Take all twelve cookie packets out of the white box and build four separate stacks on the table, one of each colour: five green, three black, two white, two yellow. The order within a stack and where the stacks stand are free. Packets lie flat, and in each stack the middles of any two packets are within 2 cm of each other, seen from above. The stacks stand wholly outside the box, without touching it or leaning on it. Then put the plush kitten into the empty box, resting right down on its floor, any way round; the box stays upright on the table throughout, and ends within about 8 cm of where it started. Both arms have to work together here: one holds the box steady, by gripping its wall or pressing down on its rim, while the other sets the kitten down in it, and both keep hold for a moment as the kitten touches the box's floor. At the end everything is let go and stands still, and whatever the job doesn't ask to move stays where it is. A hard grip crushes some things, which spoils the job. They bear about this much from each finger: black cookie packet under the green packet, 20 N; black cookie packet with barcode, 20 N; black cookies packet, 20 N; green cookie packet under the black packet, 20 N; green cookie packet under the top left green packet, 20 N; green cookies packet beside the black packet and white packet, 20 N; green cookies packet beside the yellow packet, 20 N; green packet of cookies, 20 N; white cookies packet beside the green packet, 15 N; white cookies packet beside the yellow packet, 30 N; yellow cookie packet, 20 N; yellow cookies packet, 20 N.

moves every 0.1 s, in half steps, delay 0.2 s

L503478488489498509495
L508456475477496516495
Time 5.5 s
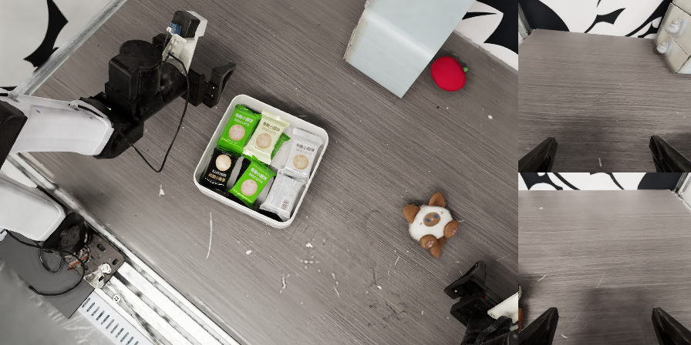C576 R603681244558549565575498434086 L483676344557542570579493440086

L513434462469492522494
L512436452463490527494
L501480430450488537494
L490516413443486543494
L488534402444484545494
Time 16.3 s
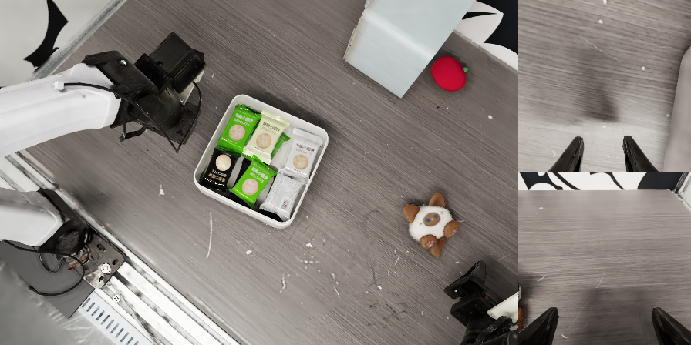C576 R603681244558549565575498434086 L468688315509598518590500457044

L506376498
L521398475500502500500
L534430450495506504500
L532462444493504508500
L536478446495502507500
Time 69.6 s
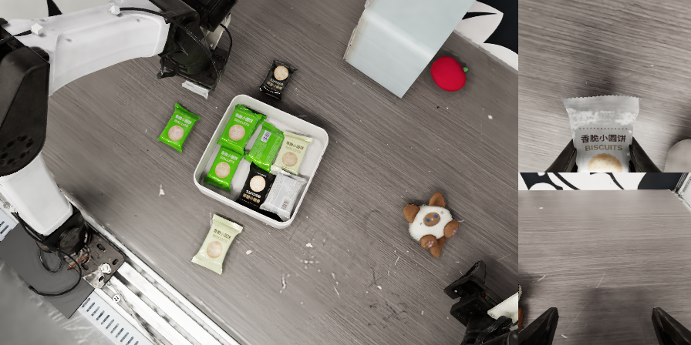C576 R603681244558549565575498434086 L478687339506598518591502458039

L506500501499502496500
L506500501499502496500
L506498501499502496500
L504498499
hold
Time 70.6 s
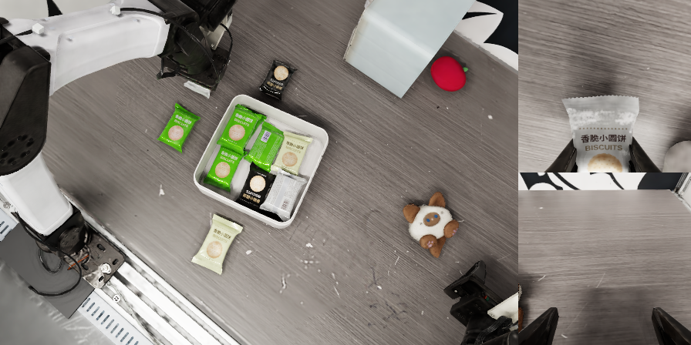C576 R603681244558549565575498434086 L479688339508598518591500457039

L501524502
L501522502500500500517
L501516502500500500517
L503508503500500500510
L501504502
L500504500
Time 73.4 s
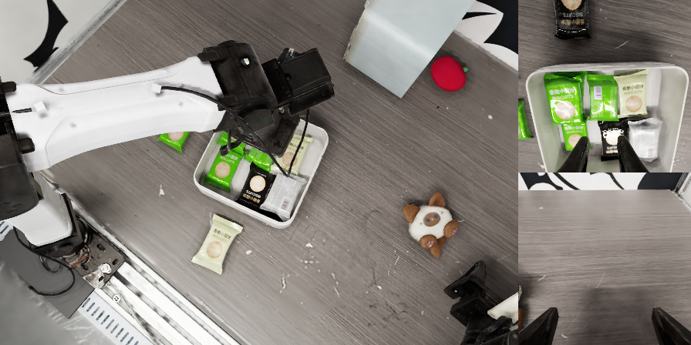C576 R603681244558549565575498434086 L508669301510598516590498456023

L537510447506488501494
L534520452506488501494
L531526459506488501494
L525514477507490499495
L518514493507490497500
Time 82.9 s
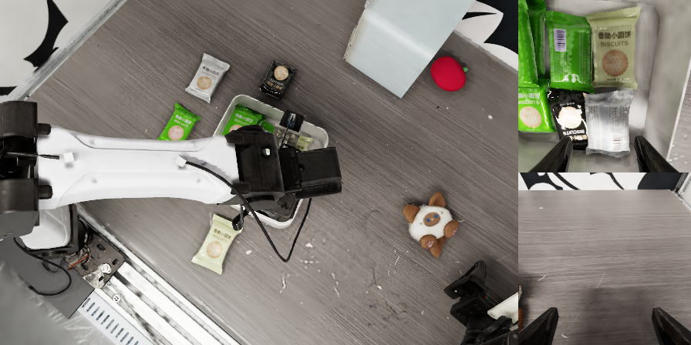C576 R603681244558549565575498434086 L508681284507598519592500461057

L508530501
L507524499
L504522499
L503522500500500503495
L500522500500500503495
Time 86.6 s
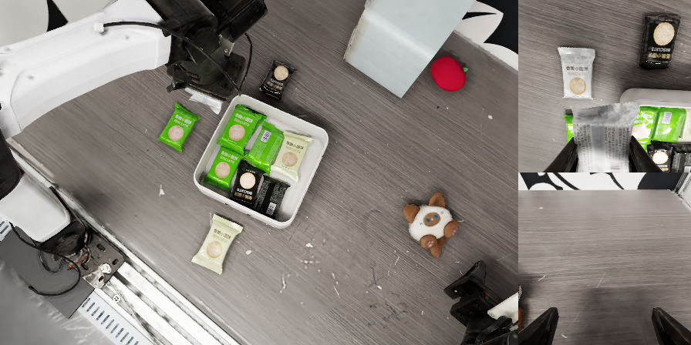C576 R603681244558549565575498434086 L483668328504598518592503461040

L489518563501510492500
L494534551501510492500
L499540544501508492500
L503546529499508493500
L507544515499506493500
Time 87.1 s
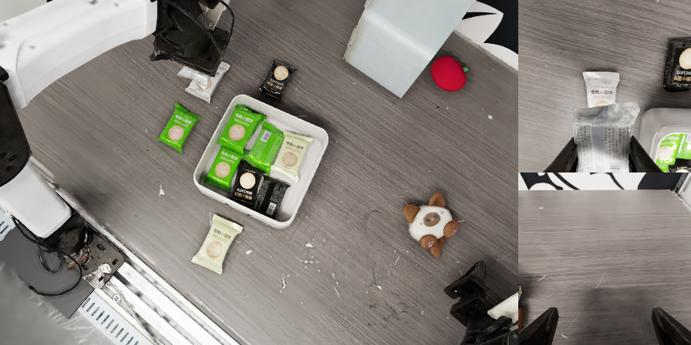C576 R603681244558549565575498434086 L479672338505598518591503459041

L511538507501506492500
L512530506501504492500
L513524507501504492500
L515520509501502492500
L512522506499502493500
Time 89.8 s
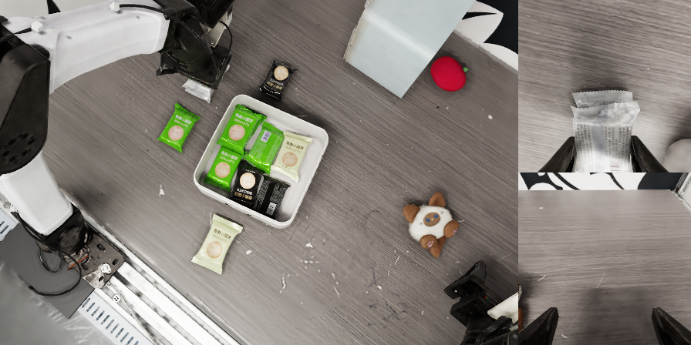C576 R603681244558549565575498434086 L479687340507598517590501457055

L503494503
L501494502
L501464502
L501432502
L504400499
L509374498
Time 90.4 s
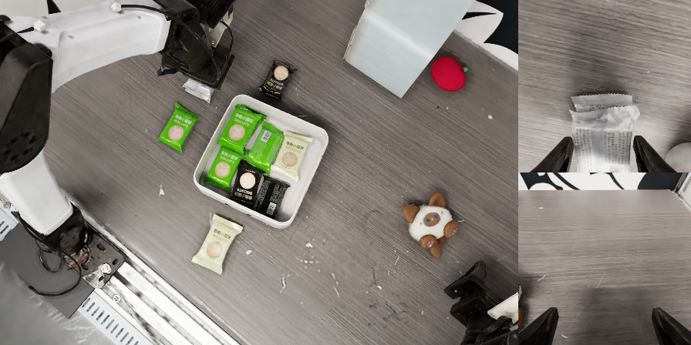C576 R603681244558549565575498434086 L479686340507598517590501457055

L516388469503500497495
L524418437498498501495
L518452429495498504494
L524472424495494504494
L525478429500490500494
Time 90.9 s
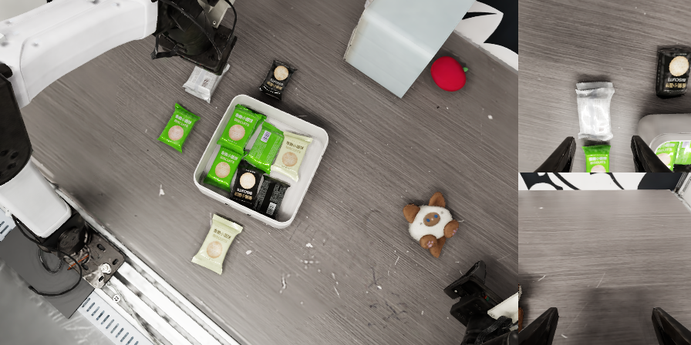C576 R603681244558549565575498434086 L484670335510598517589499455049

L519480441503490500494
L523490436503490500494
L524498434504488502494
L519502444504488502494
L518514449504490499494
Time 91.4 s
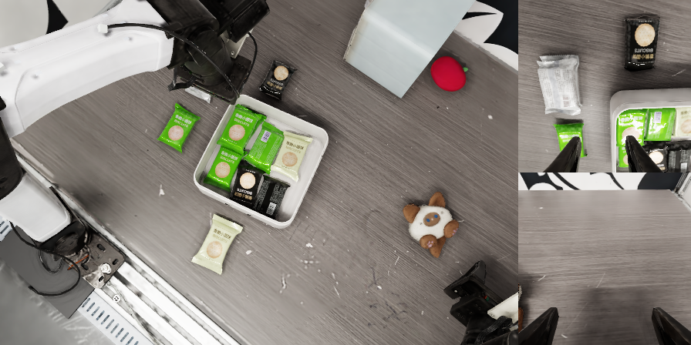C576 R603681244558549565575498434086 L490670322509598516589499455038

L516522462506488498494
L515528467506488498494
L515512483507490497494
L513512497509492495494
L505516506507492497494
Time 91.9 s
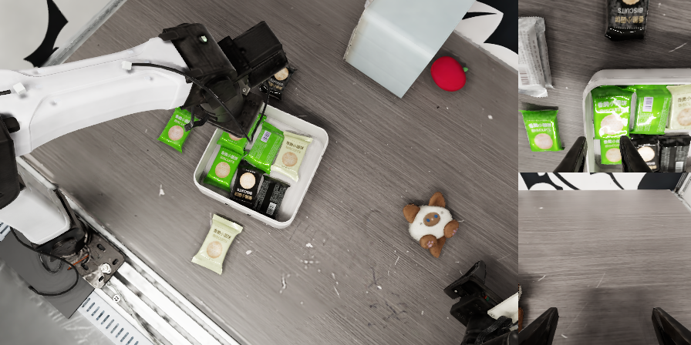C576 R603681244558549565575498434086 L493676311507599514590500457027

L501524504507494499494
L501522504506496501494
L502520506506496501494
L504518505506496501494
L501520504504496502494
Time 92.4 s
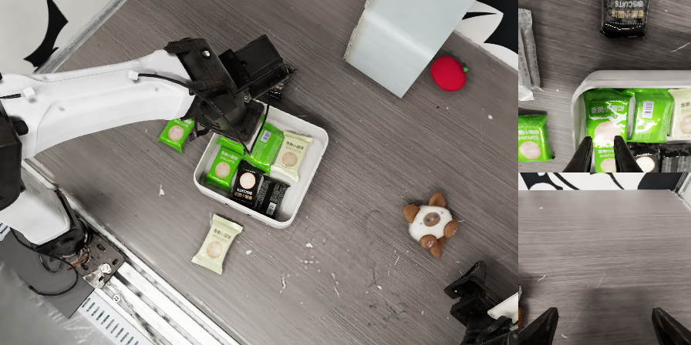C576 R603681244558549565575498434086 L494680312509598516591498458015

L500522503504496502495
L500522503
L498516501
L501508502
L500504503
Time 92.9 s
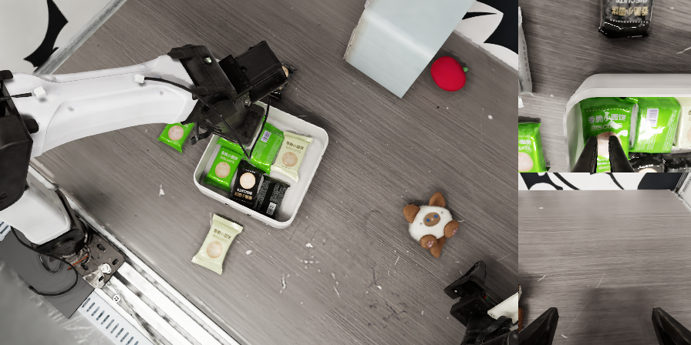C576 R603681244558549565575498434086 L494684312509598516591498458009

L498504501
L498504501
L498504501
L498504501
hold
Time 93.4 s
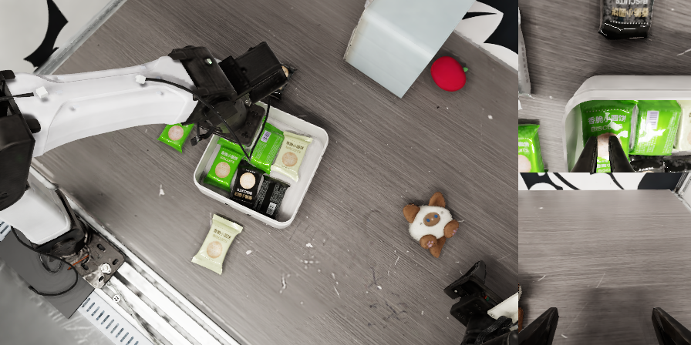C576 R603681244558549565575498434086 L494684312509598517591498459009

hold
hold
hold
hold
hold
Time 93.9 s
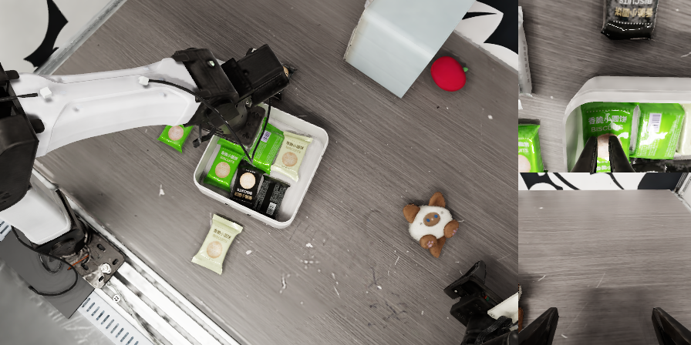C576 R603681244558549565575498434086 L494684312508598518592500460009

L511500494
L521502488
L532502485
L539498484
L539498482
L538500480
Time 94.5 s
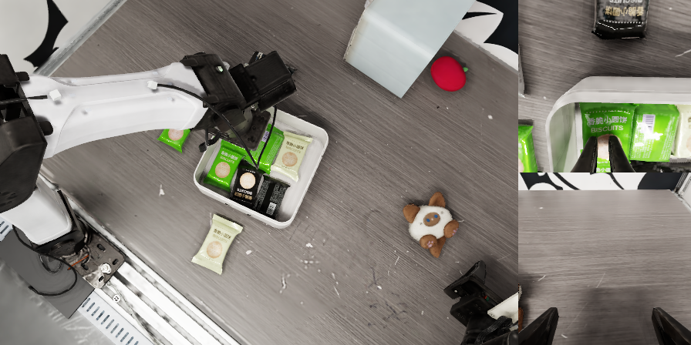C576 R603681244558549565575498434086 L497685311508598520591501459009

L526500484
L514500489
L499474496
L492448499
L495448497497500500540
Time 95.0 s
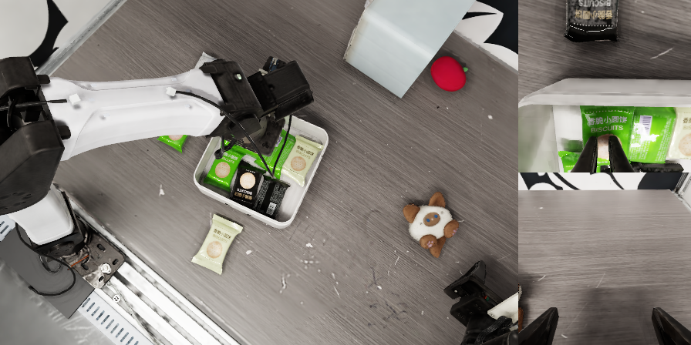C576 R603681244558549565575498434086 L501685309508598520592501460009

L499454496497500497540
L501464494497502497530
L500470497499500496509
L504472499499500493505
L506472501499500493500
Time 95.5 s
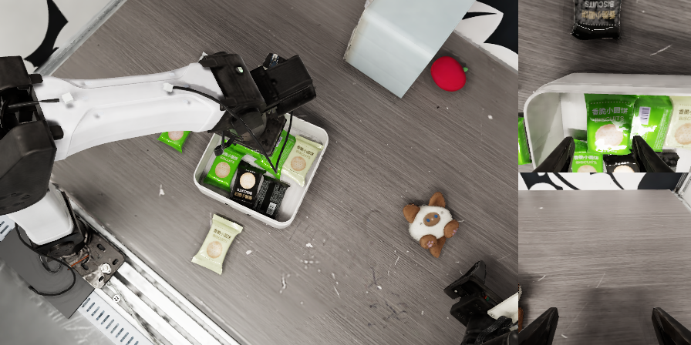C576 R603681244558549565575498434086 L500681309505598518591503460057

L506472501499500493500
L506474501499500493500
L506482498499502493500
L503494497
hold
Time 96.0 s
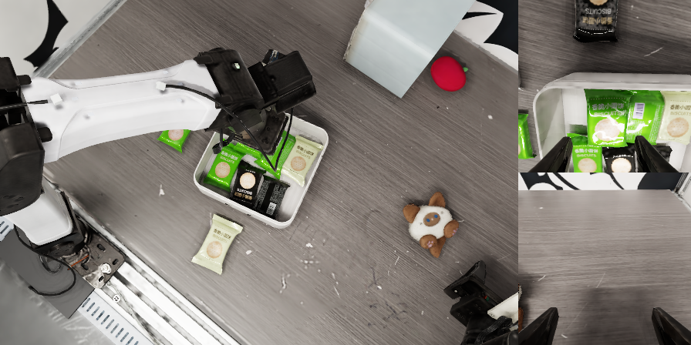C576 R603681244558549565575498434086 L501678308508598519591500460057

L499506498
L499506498
L498504501
L498504501
L498504501
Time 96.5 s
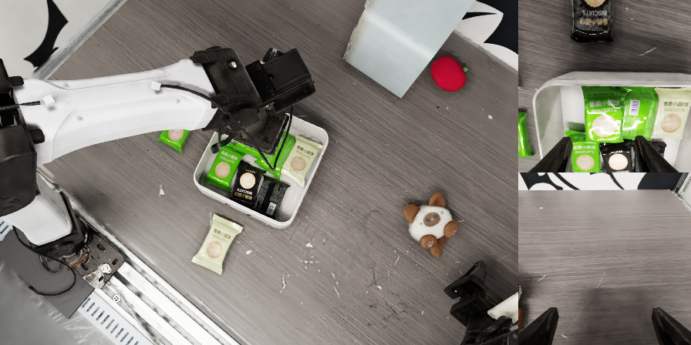C576 R603681244558549565575498434086 L501677308509598518591499459057

L498504501
L498504501
L497504500
L497504500
L497504500
L497504500
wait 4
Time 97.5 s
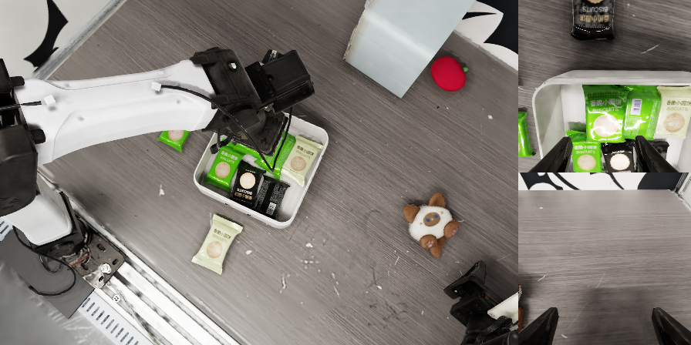C576 R603681244558549565575498434086 L501678308508598518591500459057

L503516503501502502500
L507532505500506503500
L505544503
L503552503
L501548502
L504538502
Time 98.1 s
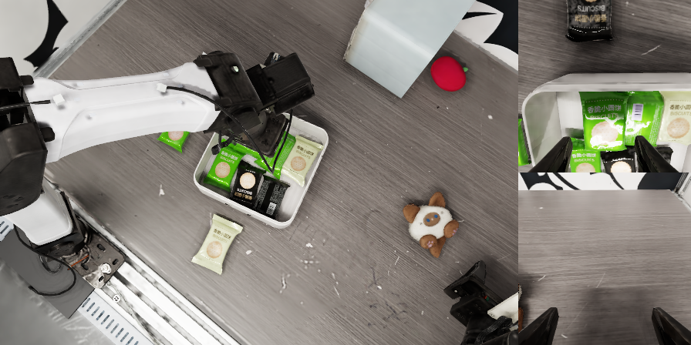C576 R603681244558549565575498434086 L501682308508598518590500457057

L507524502
L507516502
L504512502
L502512499
L500514500498500501495
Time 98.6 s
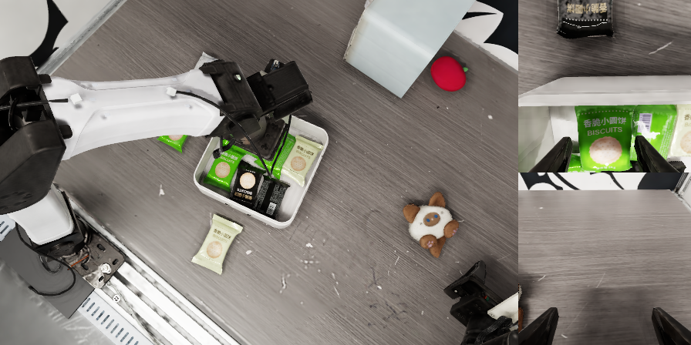C576 R603681244558549565575498434086 L501685309509598518590500457057

L499514498498500501495
L499512498498500501494
L499506498498500501494
L500502500498500501494
L499500498498500501494
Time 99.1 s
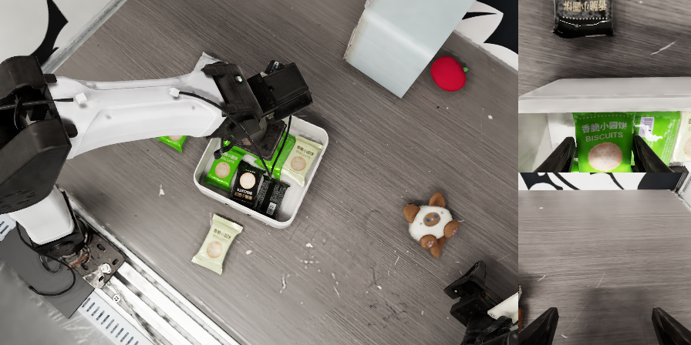C576 R603681244558549565575498434086 L501687309509598518590500457049

L500500500500500500494
L501498502500500500494
L501498502500500500494
L501498502500500500495
hold
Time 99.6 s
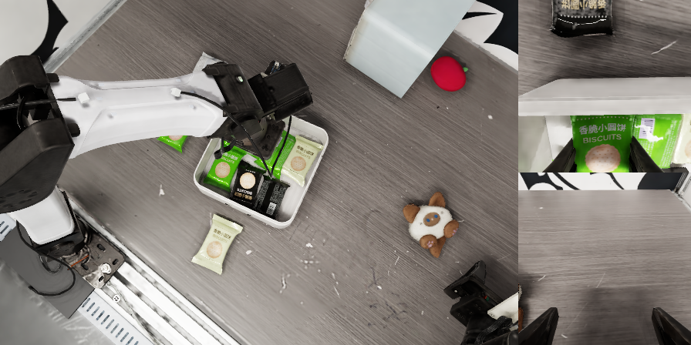C576 R603681244558549565575498434086 L502687308508598518590500457039

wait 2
L500460497
L499426496
L491394495
L478376495
L446396497
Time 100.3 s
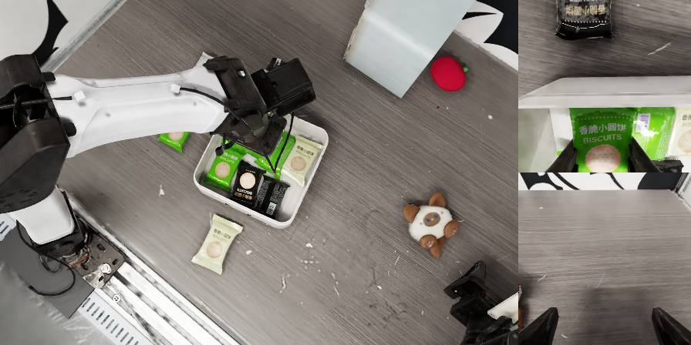C576 R603681244558549565575498434086 L502681309508598517590501457038

L419424501
L416456501
L410480500
L412490499
L420494500
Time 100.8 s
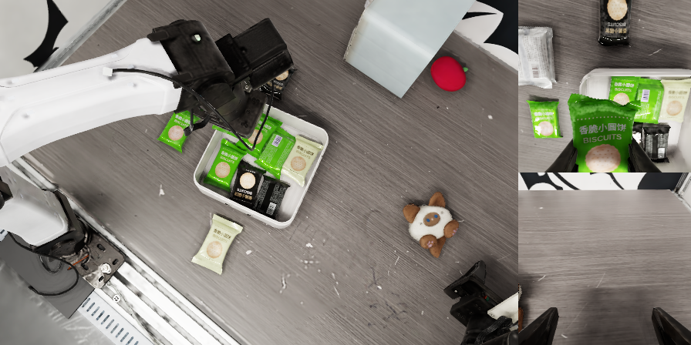C576 R603681244558549565575498434086 L491667311509598518591500458038

L421494504
L423498506503506497500
L430502505
L443520505502506496500
L458536505503506495500
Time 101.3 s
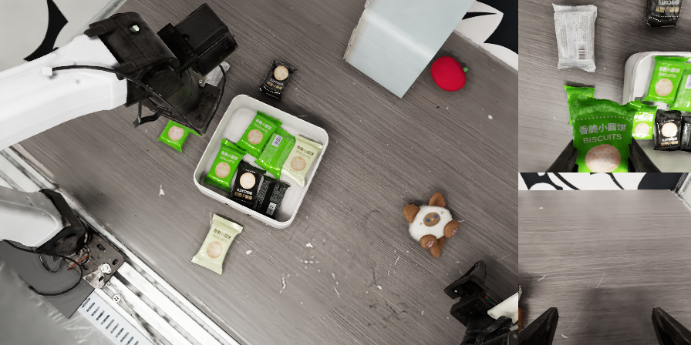C576 R603681244558549565575498434086 L473668313506598517591502460038

L464546506503506495500
L484540505505506493500
L503530507508506491500
L513522507508504491500
L512520506507502492500
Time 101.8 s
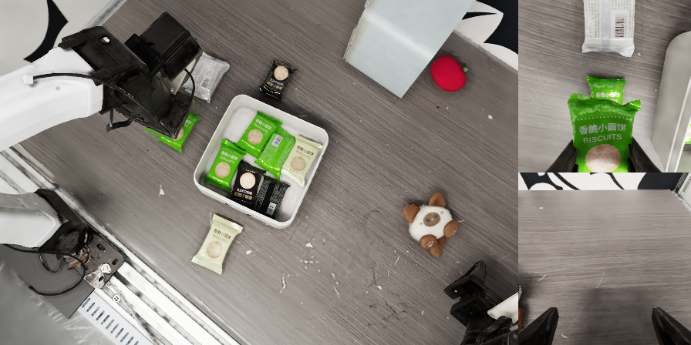C576 R603681244558549565575498434086 L465677313505599515591502458038

L509518505505502493500
L508520504503502495500
L506522501
L506522501
L504522499
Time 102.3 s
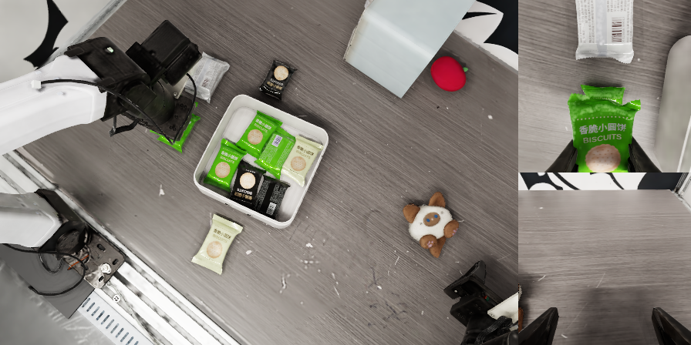C576 R603681244558549565575498434086 L466681314507598517590501457038

L506516501
L504510499
L503504500
L503504497
L502504499
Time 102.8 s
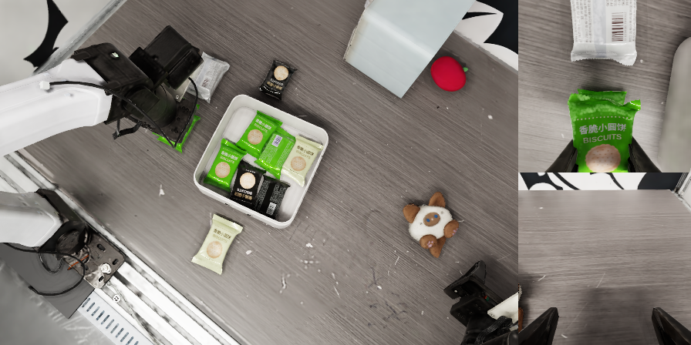C576 R603681244558549565575498434086 L466683314507598517590501457038

L500504497
hold
hold
L503496500
L503496500
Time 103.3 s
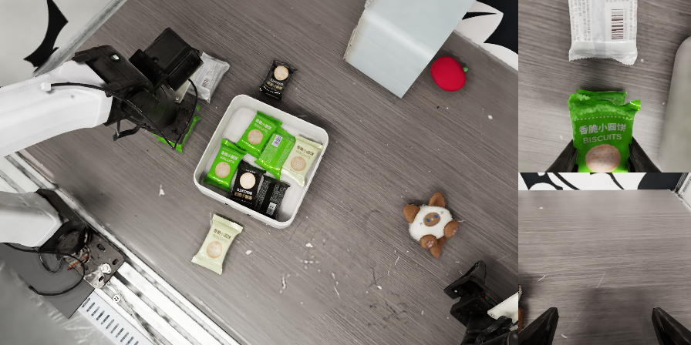C576 R603681244558549565575498434086 L466684314508598517590500457038

L503496500
L503496500
hold
hold
hold
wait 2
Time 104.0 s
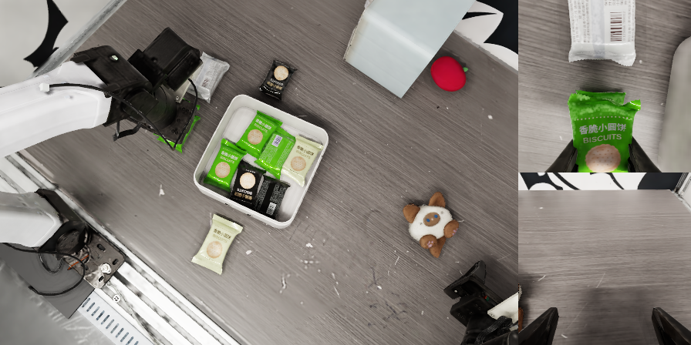C576 R603681244558549565575498434086 L467683314508598517590500457038

L500512500
L500524500
L500524500500500500517
L500518500500500500517
L501510502500500500510
L500510500
L499510498
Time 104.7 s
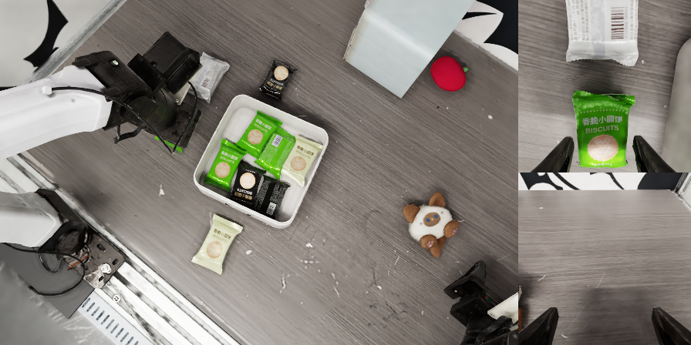C576 R603681244558549565575498434086 L467685314509598519590499457055

L499510498
L499472498
L499436498
L508400494
L515378490
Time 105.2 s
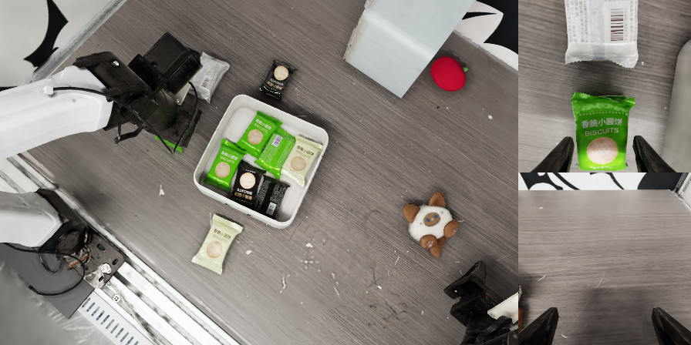C576 R603681244558549565575498434086 L466684314508598517590500457055

L532404467
L541442446497498505500
L538474442493494508500
L540488447496490508500
L549494456498488507500
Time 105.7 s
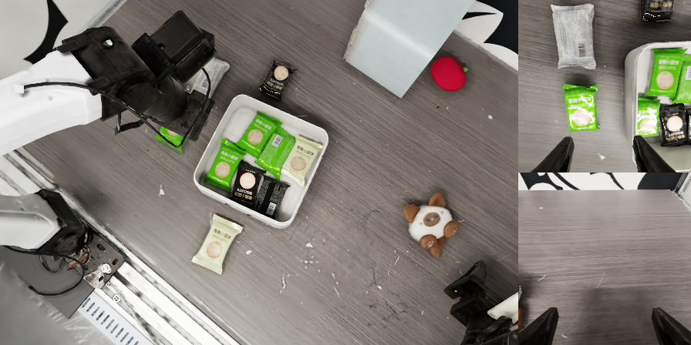C576 R603681244558549565575498434086 L477668307512598517588498452055

L552494463501488504500
L557494462503488503500
L558494464504488502500
L556494465504488502500
L559494465504488502500
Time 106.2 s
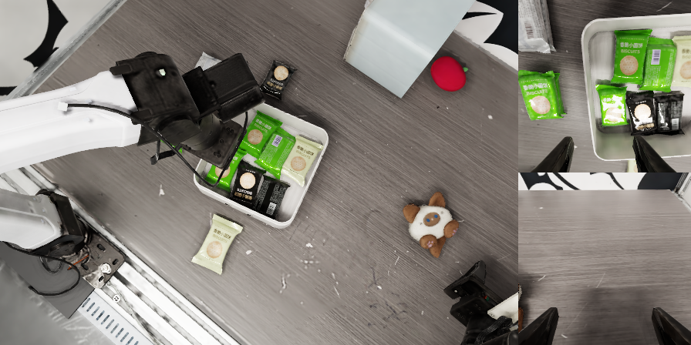C576 R603681244558549565575498434086 L488668298510598516588499452055

L558494467504488502500
L556494468506490501500
L535494480506490501500
L526496487505490503500
L524496491505490503500
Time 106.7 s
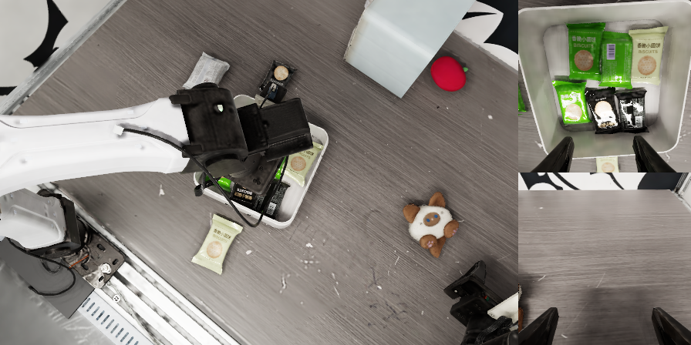C576 R603681244558549565575498434086 L501669289510598515588498453055

L527498489505492503500
L521498488504494502500
L517496492504494502500
L515494496504494502500
L515496496505496503500
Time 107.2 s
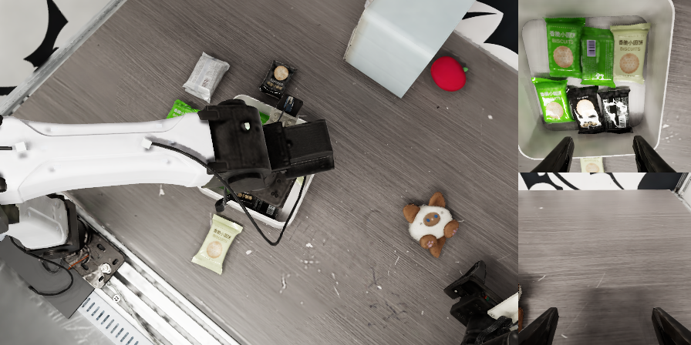C576 R603681244558549565575498434086 L505670286510598516589498455055

L512496496505496503500
L512498496505496503500
L509496498505496503500
L504494502505496503500
L499494506505496503500
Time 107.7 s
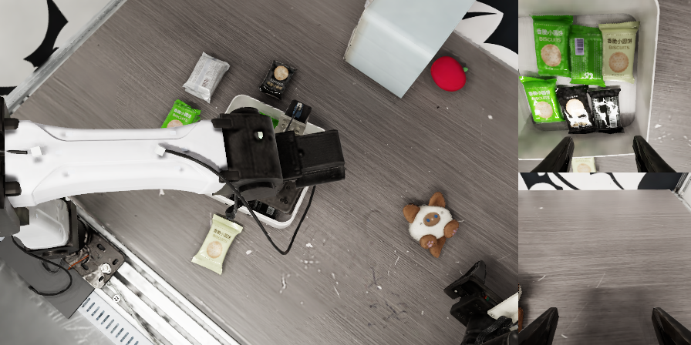C576 R603681244558549565575498434086 L509670283510598516589498455055

L498494507505496503500
L498494507505496503500
L498494507505496503500
L498496504504496502500
L497498503
